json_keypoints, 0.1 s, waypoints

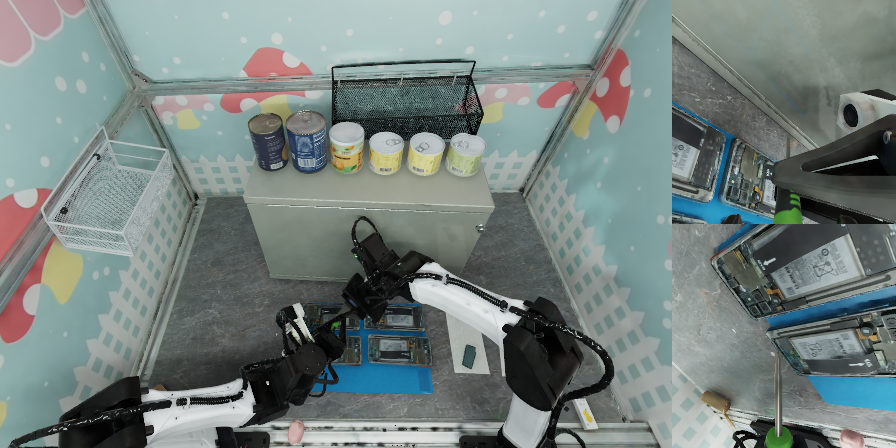R 268 41 131, -3 57 -82, -53 -70 -47, 10. L 233 61 139, 85 -41 -34, 4 -58 81, 39. Camera -91 35 908, 62 3 -78, 2 -100 -3
{"right": {"points": [270.8, -27.4, 229.6, 275.6, 51.5, 138.1, 259.8, 30.6, 124.0]}, "left": {"points": [130.9, 110.4, 179.7, 234.0, 44.2, 163.4, 231.5, 78.6, 115.3]}}

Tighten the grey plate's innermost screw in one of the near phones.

{"right": {"points": [271.9, -25.9, 230.6, 273.3, 49.0, 136.4, 262.7, 34.8, 127.0]}, "left": {"points": [130.8, 111.1, 179.9, 232.7, 55.8, 147.4, 231.8, 67.3, 131.1]}}
